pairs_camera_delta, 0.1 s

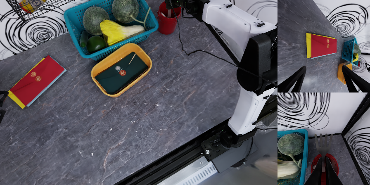R 127 -391 706, -25 -57 79, 95 -28 10, 9. L -485 39 633, 7 -49 87, 47 -75 -47, 92. Camera 743, 0 -30 -96

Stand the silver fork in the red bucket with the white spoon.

R: position x=+1 y=+8 z=+34 rotation rx=+3.7 ry=-0.7 rz=+0.1 grip=-9 | L: position x=+0 y=+0 z=+0 rotation rx=+0.1 ry=+0.1 rz=+0.0 grip=+1
